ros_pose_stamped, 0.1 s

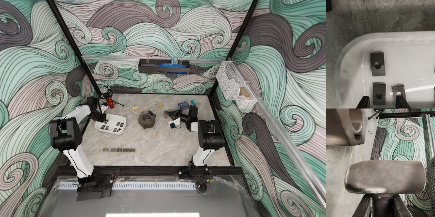R 382 -196 155, 55 81 -19, 16 12 98, 20. L 433 327 77, 28 -4 -96, -34 -94 -6, 30. Camera -146 -61 882, 62 -10 -77, -12 -99 3
right_pose: {position: {x: 0.3821, y: -0.1964, z: 0.1555}, orientation: {x: 0.249, y: 0.729, z: 0.615, w: 0.167}}
right_gripper: {position: 0.0200}
left_pose: {position: {x: 0.4328, y: 0.3272, z: 0.0773}, orientation: {x: -0.974, y: 0.176, z: -0.143, w: 0.008}}
left_gripper: {position: 0.0304}

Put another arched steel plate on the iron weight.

right_pose: {position: {x: 0.3821, y: -0.1964, z: 0.1557}, orientation: {x: 0.248, y: 0.729, z: 0.615, w: 0.168}}
right_gripper: {position: 0.0000}
left_pose: {position: {x: 0.4452, y: 0.3320, z: 0.0599}, orientation: {x: -0.978, y: 0.143, z: -0.150, w: 0.022}}
left_gripper: {position: 0.0294}
